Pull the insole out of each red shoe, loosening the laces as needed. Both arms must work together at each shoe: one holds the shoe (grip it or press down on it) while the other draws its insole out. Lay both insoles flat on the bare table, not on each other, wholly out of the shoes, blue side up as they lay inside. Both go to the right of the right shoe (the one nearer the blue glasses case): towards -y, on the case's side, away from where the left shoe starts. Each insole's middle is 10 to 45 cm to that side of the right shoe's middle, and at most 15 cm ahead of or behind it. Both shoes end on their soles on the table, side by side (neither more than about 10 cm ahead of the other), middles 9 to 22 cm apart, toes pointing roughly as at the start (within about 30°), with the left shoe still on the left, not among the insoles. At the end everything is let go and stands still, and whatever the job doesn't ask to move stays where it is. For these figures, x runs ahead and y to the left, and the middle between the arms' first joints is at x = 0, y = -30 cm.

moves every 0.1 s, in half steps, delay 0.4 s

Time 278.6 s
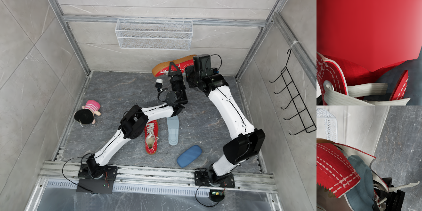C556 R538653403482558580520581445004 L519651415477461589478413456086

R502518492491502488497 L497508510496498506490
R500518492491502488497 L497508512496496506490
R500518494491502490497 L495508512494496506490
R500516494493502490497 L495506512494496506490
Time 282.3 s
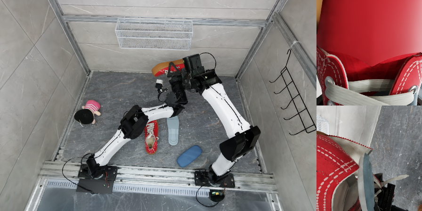C556 R536654399497564576523575438004 L519652415477461589474414455086

R518512497496530526497 L496504508495494512490
R518512497496530528497 L496502508495494510490
R518510497497524520497 L496502506495494510490
R520508499497518512497 L498502504496496506490
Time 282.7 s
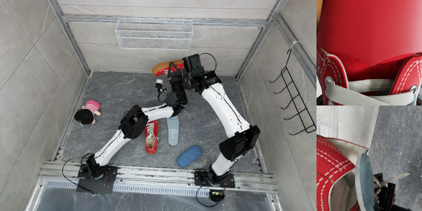C556 R536654399497565576512576436003 L519652415477461589475414456086

R520506499498512504497 L496500504
R522506499500508500497 L496500502
R522506499500506498497 L496500502
R522506499500506496497 L496500502
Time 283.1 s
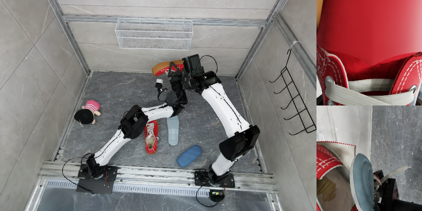C556 R536655399496565575496575434004 L519652416477461589478412457086

R520506497500506496497 L496498502
R520504497500506494497 L496498502
R520504497500506494497 L496498502
R528502498500504496497 L496498502
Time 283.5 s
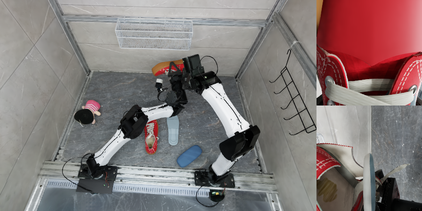C556 R536655399496566575494575434004 L519652416477462590479412457086

R536500498502504498497 L496498502
R542498497 L496498502
R546494495504502498497 L496496500
R552490495504502496497 L494494498502500494490
R556486495506502496497 L492492496504500492490
R562482494508504496497 L490492499503500490490
R568480494510506495497 L486492499505498488490
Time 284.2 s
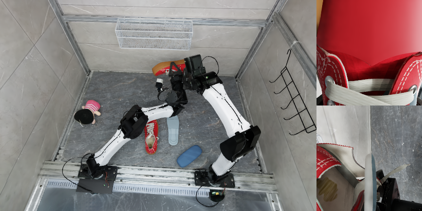C556 R537656400493566575492574434004 L520653416478463590484410459086

R574478492510508493497 L482492501503498488490
R579476489510508491497 L480494503503498488490
R589478489509510489497 L478498505503496488490
R595476488509512489497 L476500505501496486490
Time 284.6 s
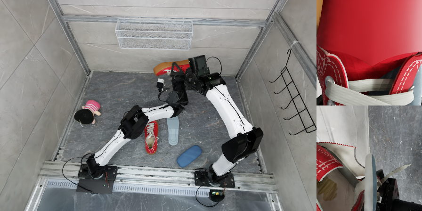C556 R539657399488566574491574433004 L522653415481462591485410459085

R607476488511516487497 L472500508501494486490
R619476487511518485497 L467502510499492484490
R628474488513522483497 L461502514499492484490
R630474490513524481497 L455504517499488482490
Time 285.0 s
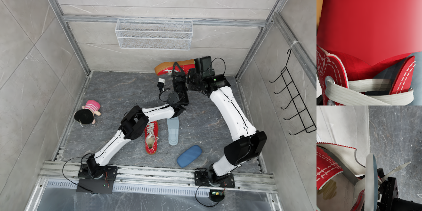C556 R540656397481565574491574433004 L524652414483461590486410458085

R628472492513526479497 L445504521499486480490
R620474497513528477497 L439506524497484478490
R606486496509526477497 L445504519497486480490
R584500497505520480497 L468504508497490486490
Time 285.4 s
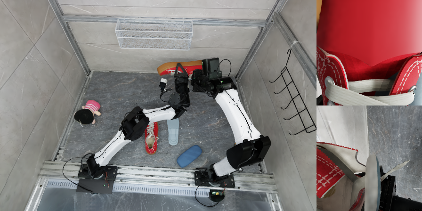C556 R544655395474564573490573432004 L528651412489459590486410458085

R578502495503520482497 L501504490
R578498495503520484497 L521500481
R576498495505518486497 L527496482502508504490
R574498496505518486497 L525496486502508506490
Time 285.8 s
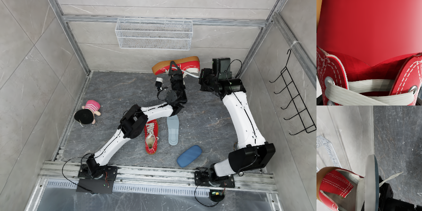C556 R553652395479561576489576436004 L517652418475462589482411457085

R566502498503518486497 L519496491502506504490
R560502502503518486497 L512496497502504504490
R558502507503518484497 L508496500
R558502507503518484497 L508496500
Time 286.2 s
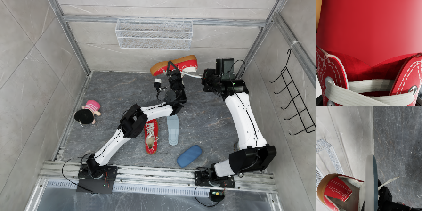C556 R556651393480561577489577437004 L518653416475464590481411459085

R558502507503518484497 L506496500
R558502507503518486497 L506496500
R553502507503518486497 L504496500
R548502505503518488497
R543502507503516488497 L492498500
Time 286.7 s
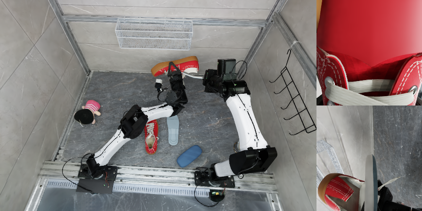C556 R557651393480561577489577437004 L518653416476463590481411459085

R539502508503516490497 L488498501502498494490
R535502510501516490497 L488498501502498494490
R533502510501516490497 L486496501502498492490
R531500512502516492497 L486496501502498492490
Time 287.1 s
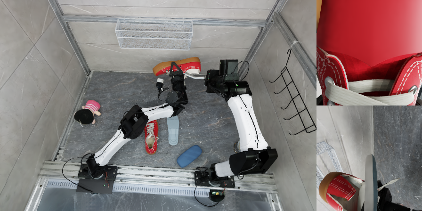C556 R559651392481561577490577437004 L521653416479462590483410459085

R531500512502516492497 L486498501502498492490
R531500510502516492497 L486498501502498492490
R526508504504518496497 L486498501502498492490
R524516499506520500497 L486498501502498492490
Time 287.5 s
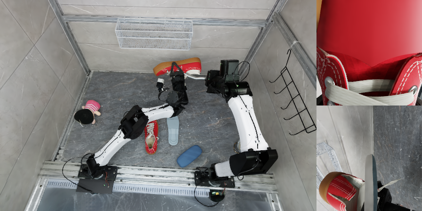C556 R559652392481561577490577437004 L521653416480462590484410459085

R519522491508524504497 L486498501502498492490
R517522491508526508497 L484496501502498492490
R513520489508526508497 L482494501501496490490
R509522489507524510497 L480494501501496490490
R509526485505522512497 L478496503501496490490
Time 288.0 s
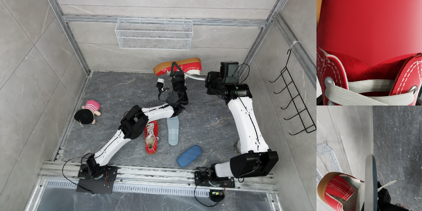C556 R560654391482559579488578439004 L522653416480462591484410459085

R507530484503522512497 L476496503501496490490
R519530481501518510497 L476496503501496490490
R529530478498516508497 L474496506501496488490
R540532474496512506497 L472496508501494488490
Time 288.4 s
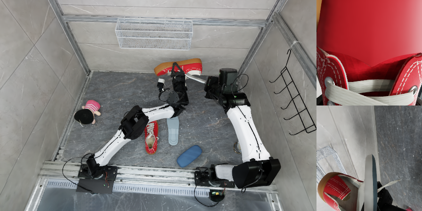C556 R560656388484553583479581445004 L523653415481462591485410459085

R548534471494510506497 L467496510501494486490
R550536471492508504497 L459496514501492482490
R547532475492508504497 L445494519501488478490
R541532478492508500497 L433494526501484476490
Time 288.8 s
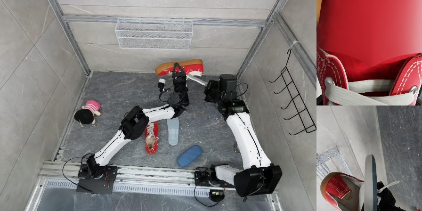C556 R561657386485547587472582450004 L525653414484461591487410459085

R533532480490508499497 L426494528498482474490
R531532480490508499497 L420494533498480474490
R533530480490508499497 L416492535498480472490
R537532478490510499497 L414494535498478472490
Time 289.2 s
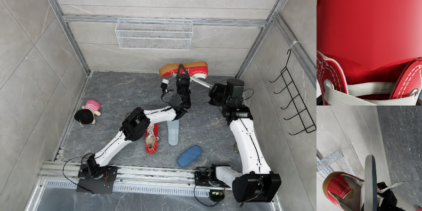C556 R566659384484545588469582453004 L530653411491459591488410459086

R539534478488510499497 L410494537496478472490
R541536478488510499497 L408496540496476470490
R537534480486510497497 L402496542494474470490
R533534482486512497497 L398496544494474468490
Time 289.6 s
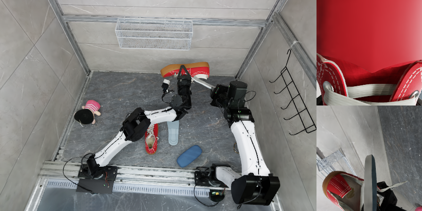C556 R568659383482543589468583454004 L532653410494458591488410458086

R529534484486514495497 L395496546494472468490
R529534484486514497497 L395496546494472468490
R529534484486514497497 L395496546494472468490
R529534486486514497497 L395496546494472468490
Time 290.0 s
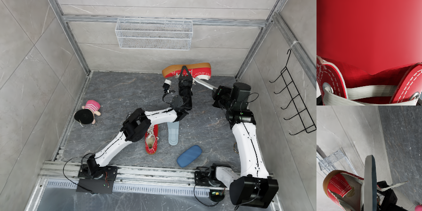C556 R569659382480542589468583454004 L534653409496458591489410458086

R529532486484514497497 L395496546494472468490
R529534486484514495497 L395496546494472468490
R529532486484514495497 L395496546494472468490
R525530490486516495497 L408496540494476472490
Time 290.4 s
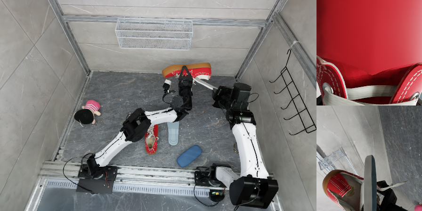C556 R569659382480541589468583454004 L534653409496458591488410458086

R520526495486516495497 L420496535497478476490
R516524497486518495497 L434498530497482480490
R512520501486518495497 L445498523497486484490
R510516505488518495497 L457498519497488486490
R508514506488518497497 L467498514497492490490
R506516506488516497497 L477498509500494494490
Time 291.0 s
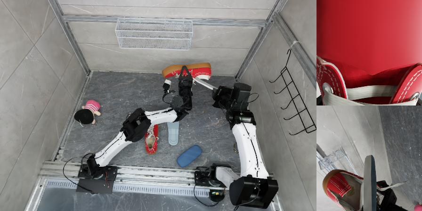C556 R569659382481542589469583454004 L533653410495458591488410458085

R504518504488514499497 L480498507500494494490
R502516504488512499497 L490498501500496496490
R502516504488512501497 L496498496500498498490
R500514506488510501497 L502498494500500500490
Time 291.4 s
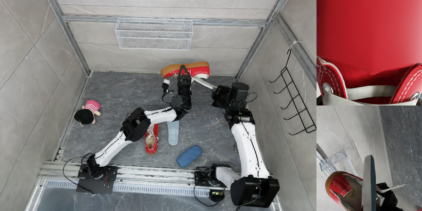C556 R569659383485542590469584456004 L531653411493458591487410458085

R498516506488510501497 L508498492500502502490
R496518506488508501497 L512498491
R496520504488508501497 L510498491
R498520502488506501497 L508498494
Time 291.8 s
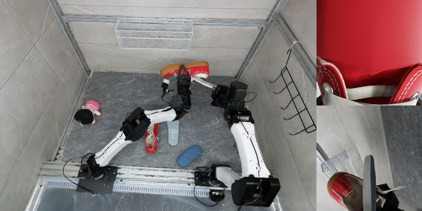C556 R569658383487542590469584457003 L531653411493458591488410458085

R498518502488506501497 L508496492
R498518502488506501497 L508496492
R496518502488506501497 L506496492
R498518500490504501497 L506494492
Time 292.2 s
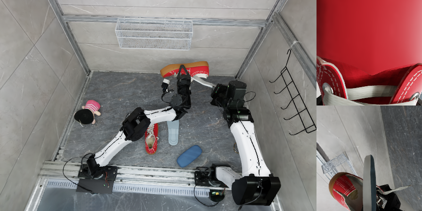C556 R569658384489542590468584457003 L531654412493459591489410458085

R498516498492502500497 L506492492
R498512498 L505490490
R498510500 L503490490
R500506500 L503488490
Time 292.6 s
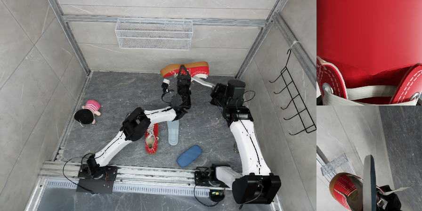C556 R569658384491544589468583455003 L531654412493459591490409459085

L503488490
L501488490504502496490
L501488490
L501488490
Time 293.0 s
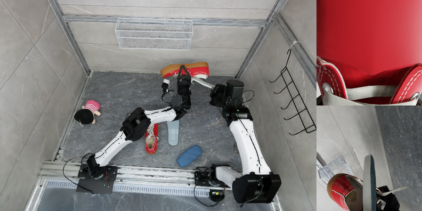C556 R569660384491546588467582454003 L532655412493459591491409459085

R506502496 L502488492
R515504489 L502488492504502496490
R521504485500500502497 L502488492504502496490
R527508480 L500492494
R529514478 L494494500
R529522478 L488494507
R523522483 L483494513
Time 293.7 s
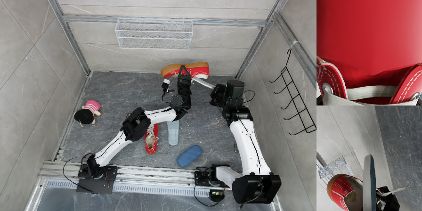C556 R570659383492545589466583455003 L533654411494459591491409459085

R523520485496502496497 L481494515
R525518484496504496497 L477496519
R529518484496504496497 L477496519
R533520482496504496497 L479498519
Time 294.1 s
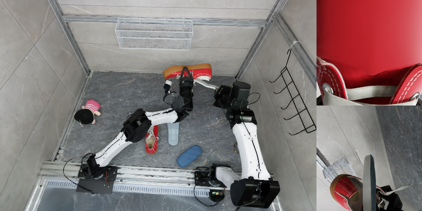C556 R573658380490545589465582454003 L535654408496459591490409459085

R535520482496506494497 L479502519
R533520480496506494497 L477504519498494498490
R531518482498506494497 L473504522496494496490
R529518484498506494497 L471506524496492496490
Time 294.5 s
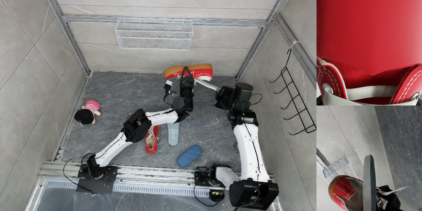C556 R574658379489545589464581454004 L536653408497457590488410457085

R525518488498506496497 L468508528496490494490
R523516491498506496497 L464508528496490494490
R524516493498506496497 L464508528496490494490
R524516493498506494497 L464508528496490494490
